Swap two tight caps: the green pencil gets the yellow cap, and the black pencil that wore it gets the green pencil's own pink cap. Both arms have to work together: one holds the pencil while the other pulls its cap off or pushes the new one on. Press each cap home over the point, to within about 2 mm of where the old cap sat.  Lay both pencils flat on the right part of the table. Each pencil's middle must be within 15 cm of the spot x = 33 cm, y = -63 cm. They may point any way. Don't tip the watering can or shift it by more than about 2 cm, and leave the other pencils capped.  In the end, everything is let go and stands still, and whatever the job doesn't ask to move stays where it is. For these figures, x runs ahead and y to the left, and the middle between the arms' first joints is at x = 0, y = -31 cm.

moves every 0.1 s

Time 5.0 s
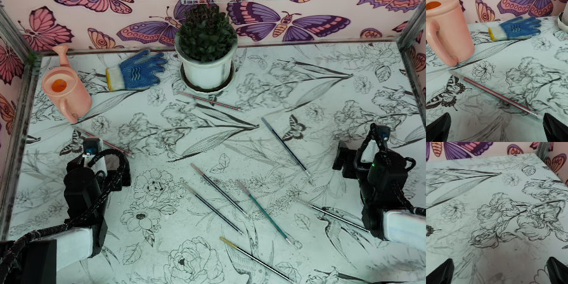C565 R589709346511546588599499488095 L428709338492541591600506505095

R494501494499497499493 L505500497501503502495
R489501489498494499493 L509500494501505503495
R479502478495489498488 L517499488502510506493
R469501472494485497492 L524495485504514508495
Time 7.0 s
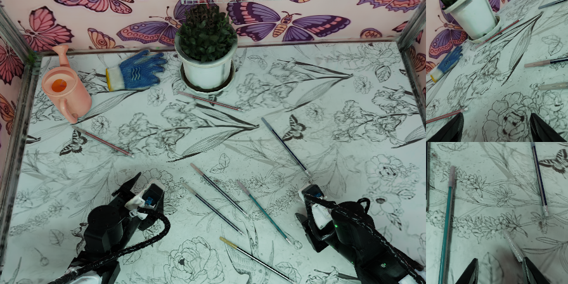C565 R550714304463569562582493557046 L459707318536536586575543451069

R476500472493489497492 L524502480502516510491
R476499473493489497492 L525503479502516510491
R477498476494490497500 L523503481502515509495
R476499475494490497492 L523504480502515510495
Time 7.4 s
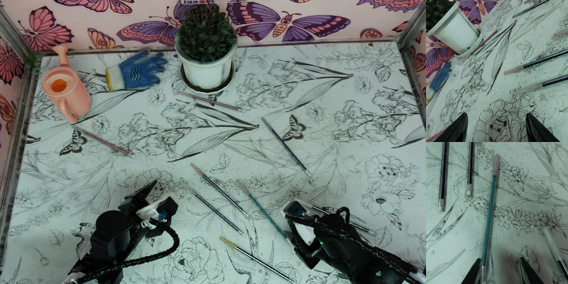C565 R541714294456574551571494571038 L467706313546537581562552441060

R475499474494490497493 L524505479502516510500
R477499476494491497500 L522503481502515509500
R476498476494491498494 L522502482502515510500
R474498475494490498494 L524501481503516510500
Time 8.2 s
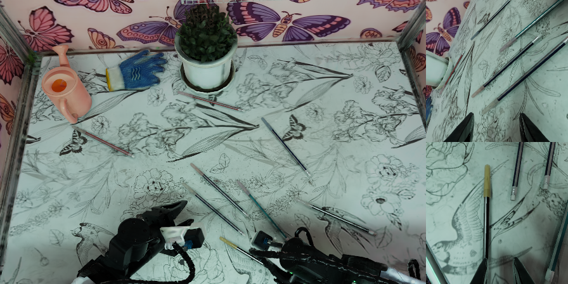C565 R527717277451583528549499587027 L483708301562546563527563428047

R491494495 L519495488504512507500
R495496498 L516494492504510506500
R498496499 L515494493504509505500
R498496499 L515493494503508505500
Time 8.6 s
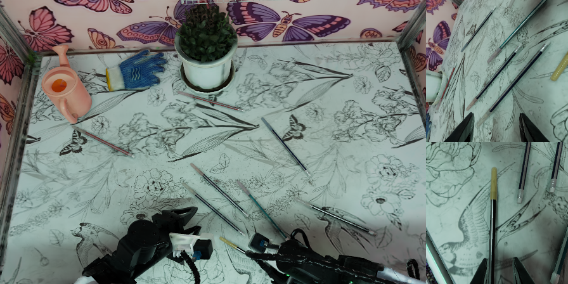C565 R526717276451583527548500588027 L487708297566549557515566427047

R498496499 L513494495503507504500
R498496499 L509495497502504503500
R498496500 L508496498502504503500
R498497501 L509496497502504503500
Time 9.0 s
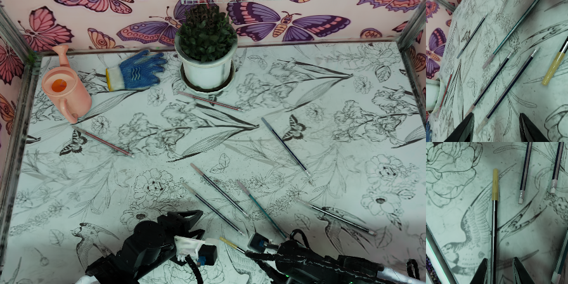C565 R526716275451583527548500588027 L489708296567550555509567427047

L511494498502505502500
L510494498502504502500
L507495500502503501500
L506495500
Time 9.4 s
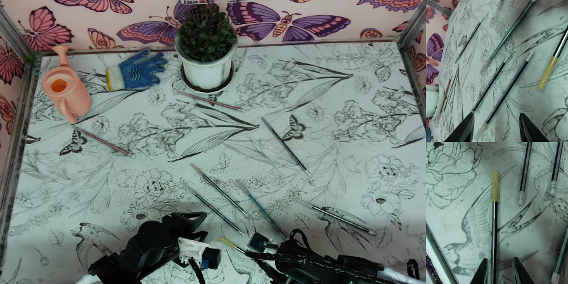C565 R525716275451583527549500587027 L491707295568552552504568427047

L504495501
L504494502
L504494502
L504494502
L504494502
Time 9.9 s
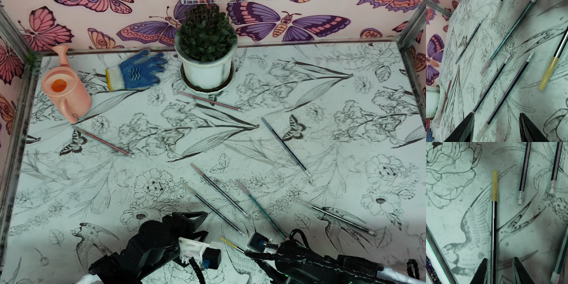C565 R525716276451583527549500587027 L492707295568552552504569427047

L503496501
L502498500
hold
hold
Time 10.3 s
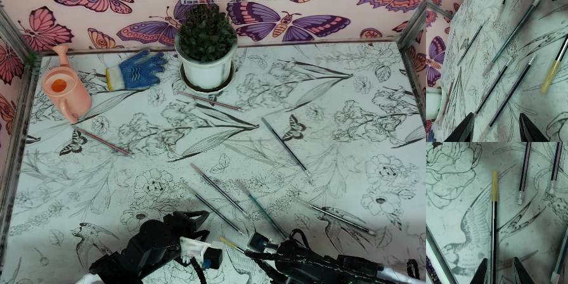C565 R525716276451583527549500587027 L493706295569551552504569428047

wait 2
R499506500500499501505
R498511499500499501505
R498513499
R500515498
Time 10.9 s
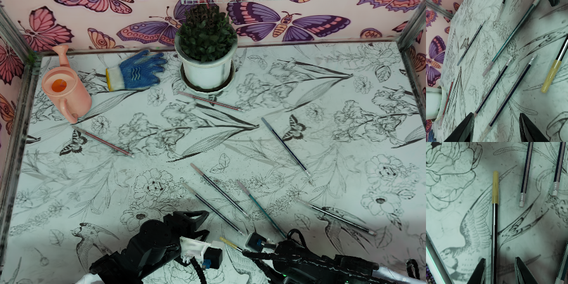C565 R524717276451583527549500587031 L493706295568551552504569428047

R501514498500499501500
R501514498
R502514498
R502514498
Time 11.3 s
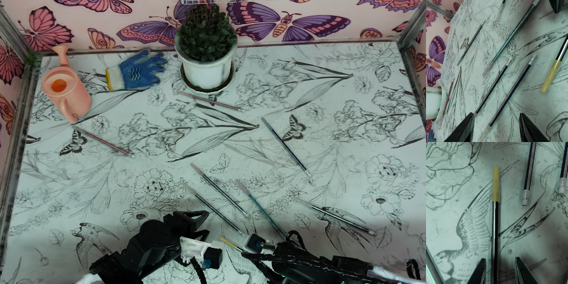C565 R524721276450582527548500587031 L493706295568551552504569428047

R502514498
R502511498
R502508498
R502505498
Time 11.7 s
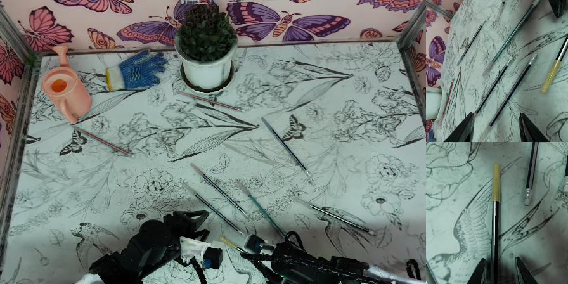C565 R524722276450582527548500587031 L493706295568551552504569428047

R503505497
R504506497
R505507497
R504506497
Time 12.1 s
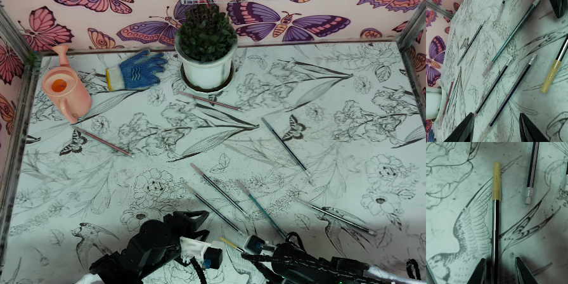C565 R524723276450582527548500588031 L493706295568551552504569428047

R503504498
R500501499
hold
hold
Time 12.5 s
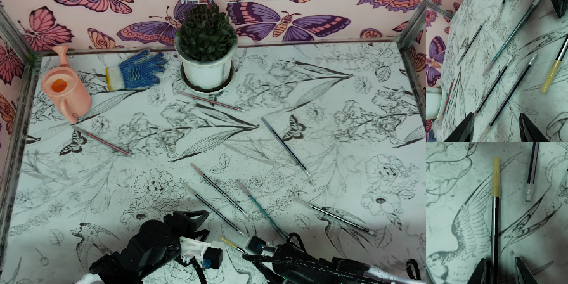C565 R525724275450582527548500588031 L493706295568551552504569428047

R500500499500499500469
R500500499500499500469
R500500499500499500488
R501500500500499500495
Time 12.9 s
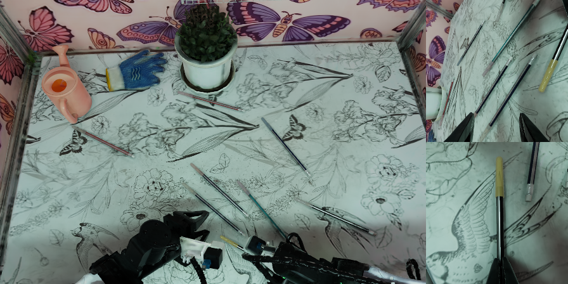C565 R525724275450582527548500588006 L493706295568551552504569428047

R501500500500499500495
R501500500500500500495
hold
hold
R501495500
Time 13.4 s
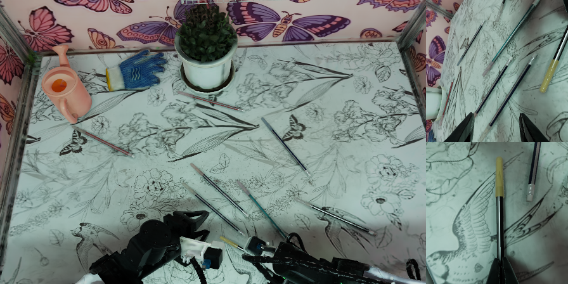C565 R525724275450582527548500588006 L493706295568551552504569428047

R501491500
R501480501
R500471502500499500495
R498468511500494500495
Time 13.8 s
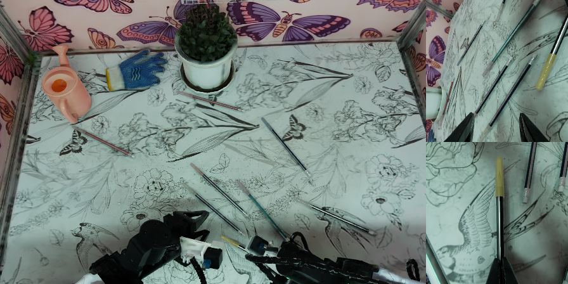C565 R525718276448581527547500588006 L493706295568551552504569428047

R499473518500489499495
R503484526499481497495
R502489527499473497495
R499489527499468498495
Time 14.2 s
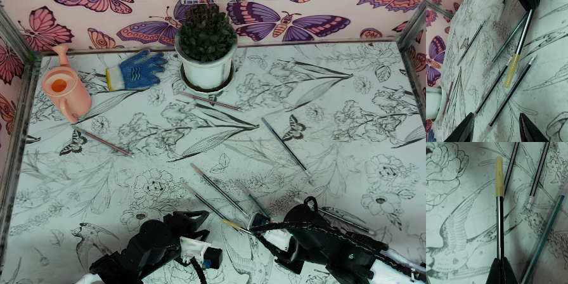C565 R527713287448583521538500592006 L493706295568551552504569428047

R495488523500466501495
R493488513501471502495
R493490509500474503495
R495491507500478502495
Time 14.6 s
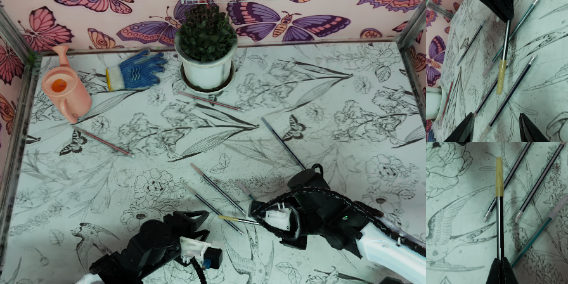C565 R527712293445583510517500599006 L493706295568551552504569428047

R496492509499481502495
R497492508499484502495
R497493504498486502495
R497494501498490501495
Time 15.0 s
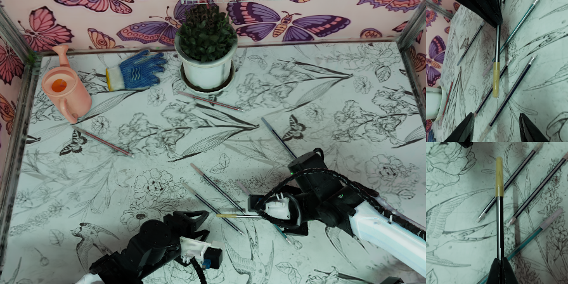C565 R526710298444583502501499600006 L493706295568551552504569428047

R498495501497491501495
R499495503497492501495
R499495506497492501495
R499495505497493501495
